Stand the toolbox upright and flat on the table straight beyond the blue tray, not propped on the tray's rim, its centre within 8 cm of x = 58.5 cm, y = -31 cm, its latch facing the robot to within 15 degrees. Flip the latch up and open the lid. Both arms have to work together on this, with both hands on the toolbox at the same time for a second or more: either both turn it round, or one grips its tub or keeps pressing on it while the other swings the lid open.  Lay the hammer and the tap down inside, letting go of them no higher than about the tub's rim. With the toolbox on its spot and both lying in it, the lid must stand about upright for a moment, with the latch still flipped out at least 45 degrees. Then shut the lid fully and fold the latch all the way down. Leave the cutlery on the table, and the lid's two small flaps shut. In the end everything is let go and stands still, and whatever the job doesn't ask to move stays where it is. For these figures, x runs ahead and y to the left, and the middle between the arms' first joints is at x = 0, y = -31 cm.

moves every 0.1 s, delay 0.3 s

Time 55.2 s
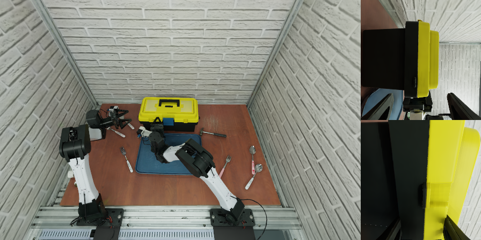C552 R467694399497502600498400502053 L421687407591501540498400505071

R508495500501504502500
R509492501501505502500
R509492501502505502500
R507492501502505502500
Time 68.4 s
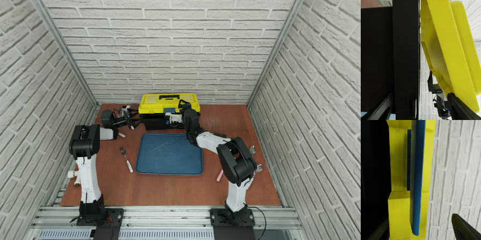C552 R502667410477513596495401513081 L440688408591500540499400503045

R486479519502495502500 L496516502498499500471
R485481521502495501500 L496516502499499500472
R486484524502495501500 L496514502499499500472
R487488526502495501500 L496511502
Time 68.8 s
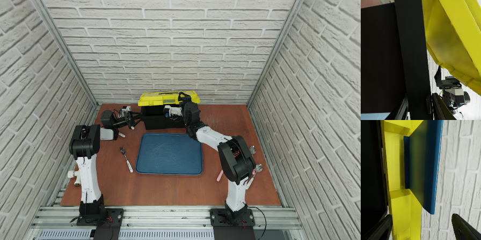C552 R501657415477508597497400508081 L440689408591501540498400505029

R488493529501496501500 L496506501
R489497531500496500500 L497505501
R490501533499496499500 L499504501
R490506533499496499500 L499504501
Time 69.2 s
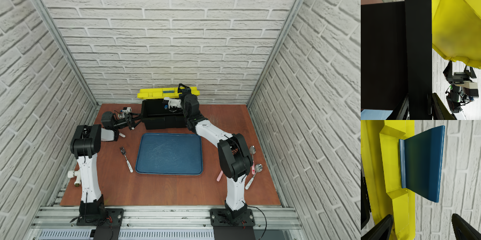C552 R500648422477502597500400502081 L440691408591500541498400504028

R491511533498496499500 L499504501
R491514533498497499500 L499503501
R492518531497497498500 L499503501
R492522530497497498500 L499502501
